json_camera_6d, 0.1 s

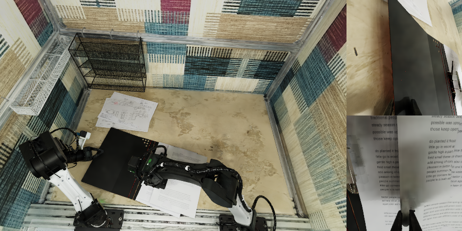R -75 304 908, -1 50 87, 95 27 -15, 8. L -370 183 1008, 75 -6 66, 64 -18 -75, 18. Camera 967, 3 -57 -82
{"right": {"position": [-0.075, 0.304, 0.908], "rotation": [0.303, -0.825, 0.477, 0.953, 0.265, -0.146], "gripper": 0.008}, "left": {"position": [-0.370, 0.183, 1.008], "rotation": [-0.158, -0.983, 0.098, 0.639, -0.177, -0.749], "gripper": 0.018}}

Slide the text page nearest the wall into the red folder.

{"right": {"position": [-0.084, 0.302, 0.916], "rotation": [0.324, -0.826, 0.462, 0.946, 0.272, -0.176], "gripper": 0.000}, "left": {"position": [-0.369, 0.183, 1.008], "rotation": [-0.158, -0.983, 0.098, 0.639, -0.177, -0.749], "gripper": 0.014}}
